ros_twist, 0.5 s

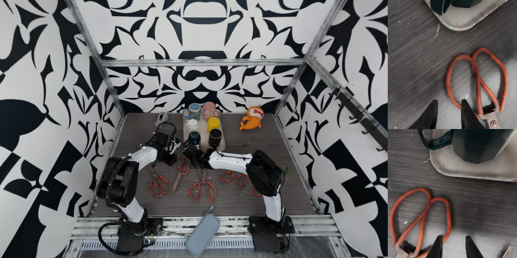R 314 56 52, 45 18 -88, 19 -98 -11, 28. L 331 171 51, 28 -36 -89, -58 -80 14, 29. Camera -126 69 901, 63 -2 -78, -1 -100 1

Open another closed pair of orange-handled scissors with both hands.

right_twist: {linear: {x: 0.001, y: 0.001, z: 0.001}, angular: {x: 0.00, y: -0.01, z: 0.00}}
right_gripper: {position: 0.029}
left_twist: {linear: {x: 0.003, y: 0.004, z: -0.001}, angular: {x: 0.00, y: 0.00, z: 0.02}}
left_gripper: {position: 0.029}
